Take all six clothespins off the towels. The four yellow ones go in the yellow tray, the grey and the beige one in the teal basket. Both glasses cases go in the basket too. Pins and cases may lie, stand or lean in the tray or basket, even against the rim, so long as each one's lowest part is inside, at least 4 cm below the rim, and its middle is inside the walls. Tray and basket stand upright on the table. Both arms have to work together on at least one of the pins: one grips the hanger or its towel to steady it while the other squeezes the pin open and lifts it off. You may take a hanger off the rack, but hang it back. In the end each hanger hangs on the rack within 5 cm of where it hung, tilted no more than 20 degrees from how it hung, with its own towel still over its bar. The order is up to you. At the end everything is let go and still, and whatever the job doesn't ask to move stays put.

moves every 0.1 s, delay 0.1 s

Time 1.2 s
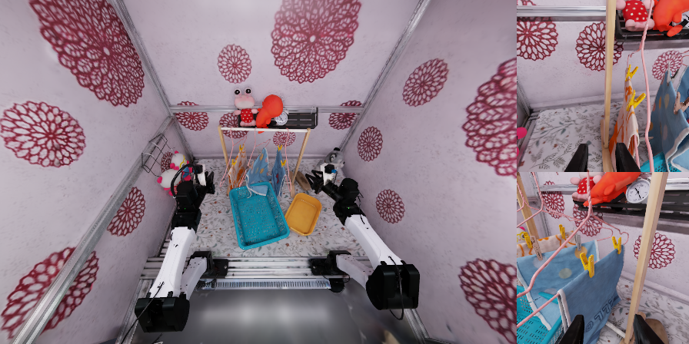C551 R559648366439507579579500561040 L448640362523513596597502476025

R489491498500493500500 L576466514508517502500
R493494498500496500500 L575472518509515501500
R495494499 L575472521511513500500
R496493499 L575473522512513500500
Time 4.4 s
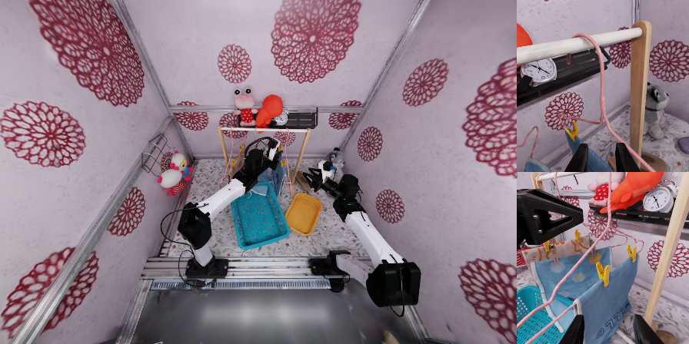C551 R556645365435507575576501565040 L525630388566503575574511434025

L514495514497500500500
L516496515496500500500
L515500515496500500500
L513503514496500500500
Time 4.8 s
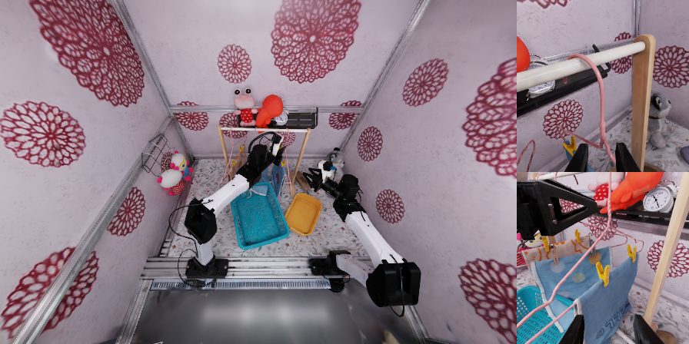C551 R556645365435507575576501565040 L530626392567502575574511434025

L512505513496500500500
L511505513497500500500
L508505508497500500500
L504505503497500501500
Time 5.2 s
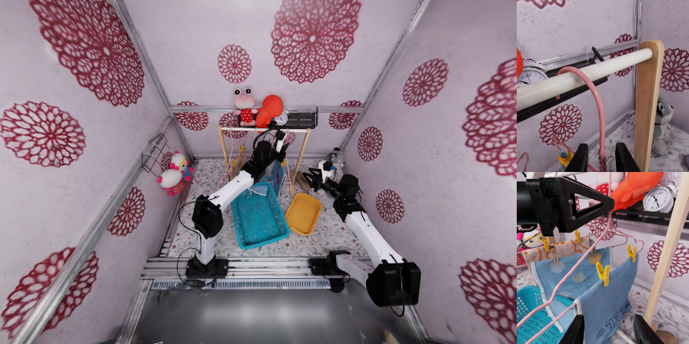C551 R556645365435507575576501565040 L534626396567502575574511434025

L501505500497500501495
L500503500497500500495
L499503500497500500494
L499503500498500500494
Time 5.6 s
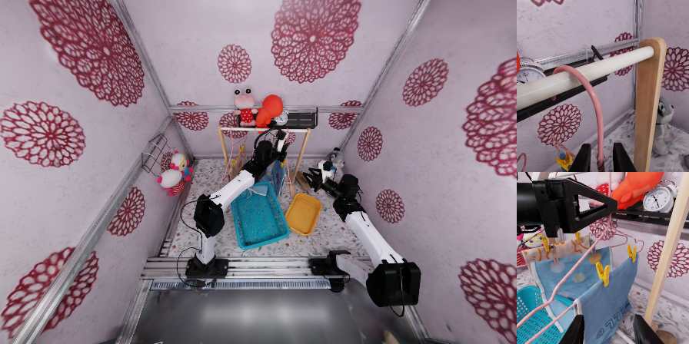C551 R556645365435507575576501565040 L535626397567503575574511434020

L500503500498500500494
L499502500498500500494
L499502500499500500494
L500500500500500500495
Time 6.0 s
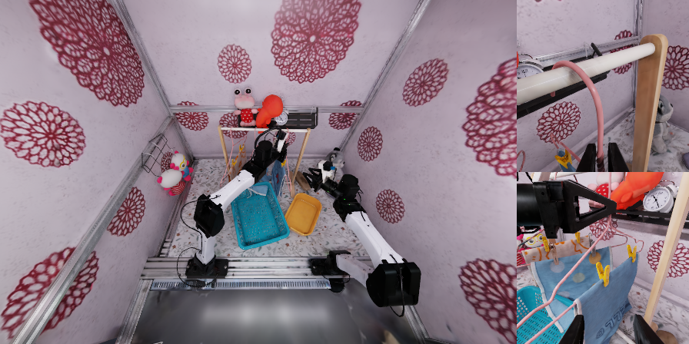C551 R556645365435507575576501565040 L535627397567504575574509433010

hold
hold
hold
hold
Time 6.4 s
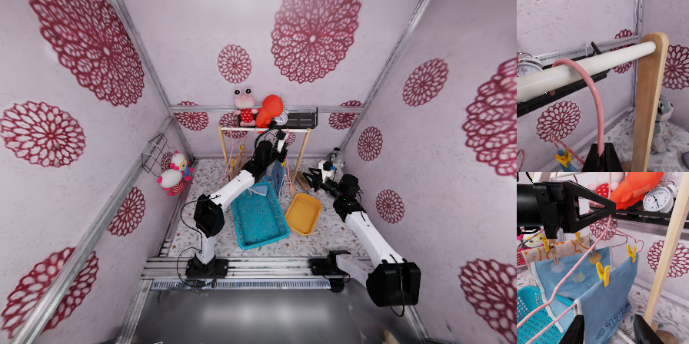C551 R556645365435507575576501565040 L535627397567504575574509433007

hold
L500499500500500500495
L500499500500500500495
hold
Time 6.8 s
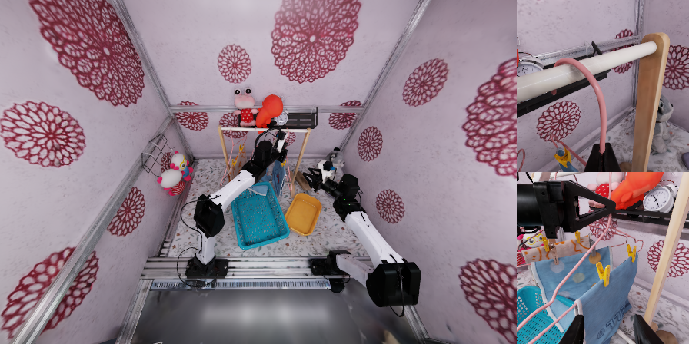C551 R556645365435507575576501565040 L535627397566504575574509434003

hold
hold
L500499500500501500507
hold
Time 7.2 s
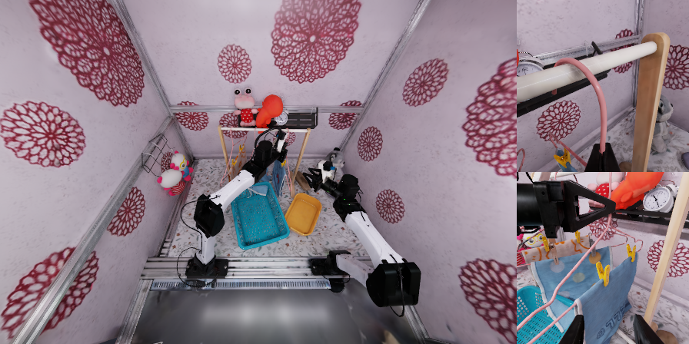C551 R556645365435507575576501565040 L535627397566505575574509434003

hold
hold
hold
hold
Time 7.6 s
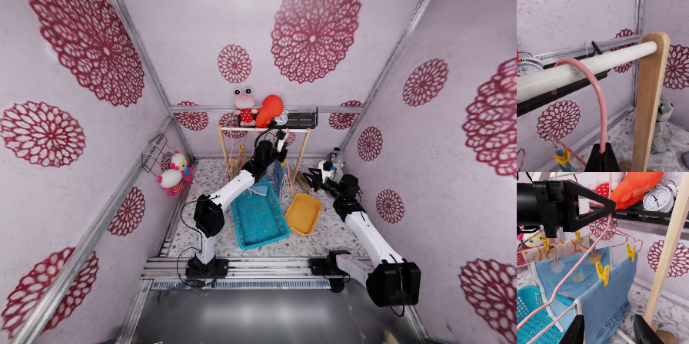C551 R556645365435507575576501565040 L535627397566505575574509434003

L501492499
L501485499
L500476498
L499472497
L499474496
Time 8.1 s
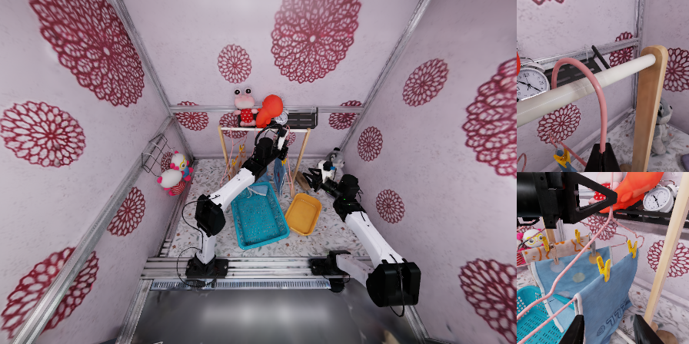C551 R556645365435507575576501565040 L535623397566504575574509434004

L499480497
L500493499
hold
L501507500
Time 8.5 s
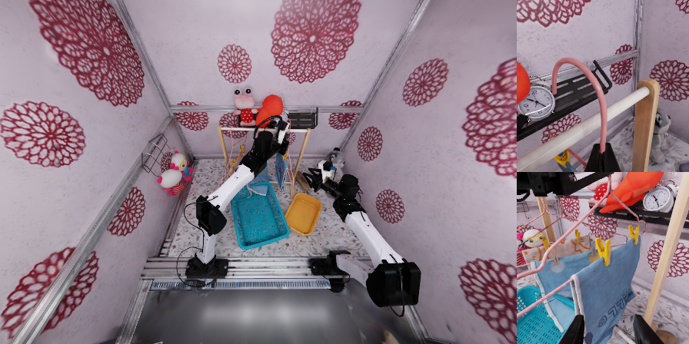C551 R556645365435507575576501565040 L534614397566502575574509434004

L501506500
L501498492
L501492484
L501480478
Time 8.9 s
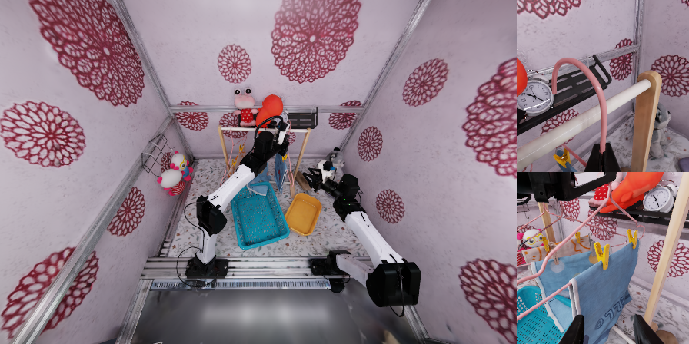C551 R556645365435507575576501565040 L535617396567505574574509433004

L499467474
L493452468503498498500
L489440463504497497500
R500502500498500500500 L489450454504497497500
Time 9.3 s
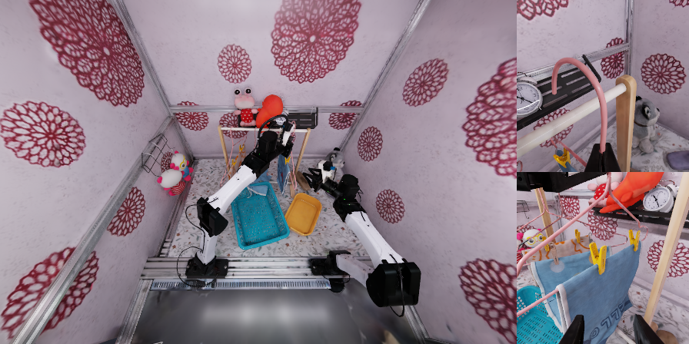C551 R556645365435507575576501565040 L539613390569507572572509431004

R500504500497500501500 L489460446502497498500
R497498493493499503500 L488474443502497499500
R495491487490498505500 L488485447501496499500
R492478479488498508500 L487494461501495499500
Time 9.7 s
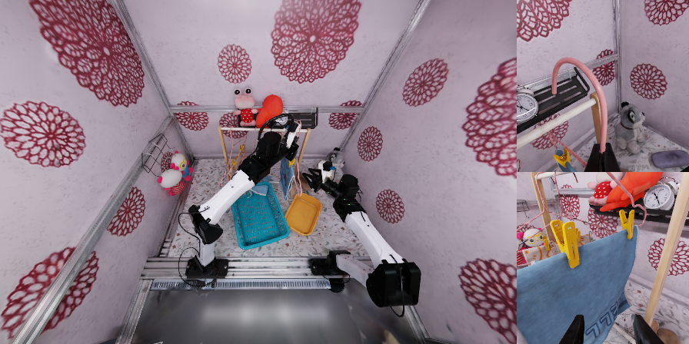C551 R556647364434510575575505566040 L539603371570506571571510430004

R491463475489498510500 L488495473502495498500
R488459471490498512500 L488492487503495497500
R486464470488499513500 L488488494503495496500
R480477472488499513500 L487483498504496496500
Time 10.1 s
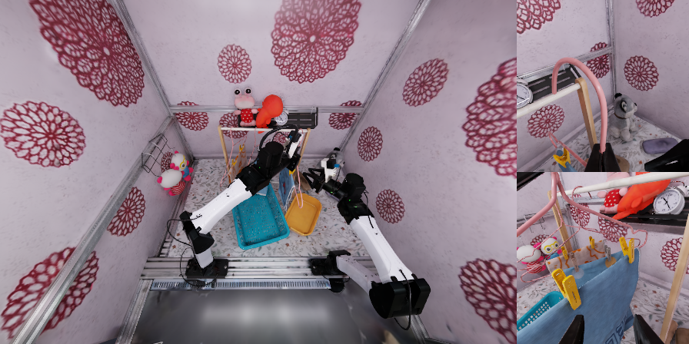C551 R552636357431508572572514568040 L540606365569509572571510430004

R477484475488499513500 L488481497504497495500
R478492488491499509500 L489482496504497495500
R481496501494500505500 L489482496504497495500
R491497508497502502500 L490484496503498496500
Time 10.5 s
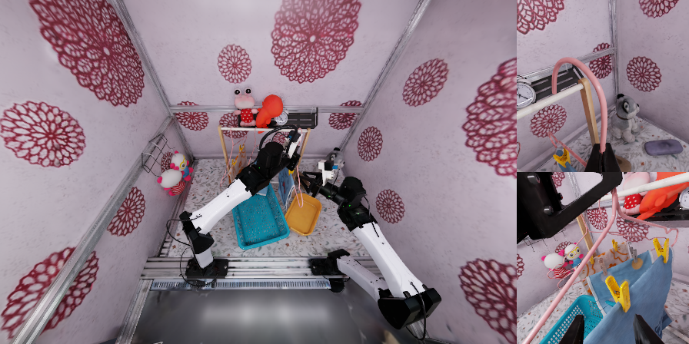C551 R543632348426507567566526570040 L539606366568508573572510432004

R497495508499503501500 L493487497502499497500
R502489505501503502500 L497494498
R502487502502502502500
R502487501 L501504501
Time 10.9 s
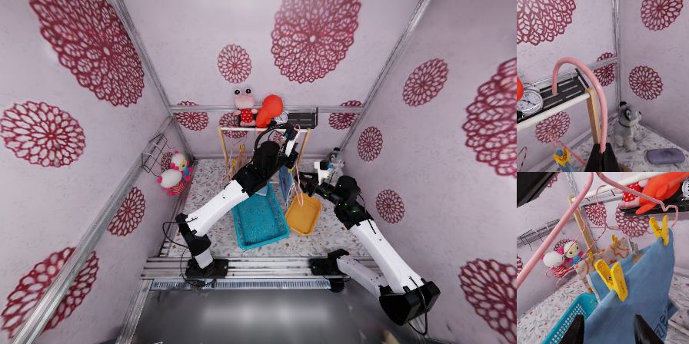C551 R541634350427509567567529569040 L536601364567503574574510433004

R501487501 L502504501
R501489501 L502504501
R501494501 L502504501
L501504501
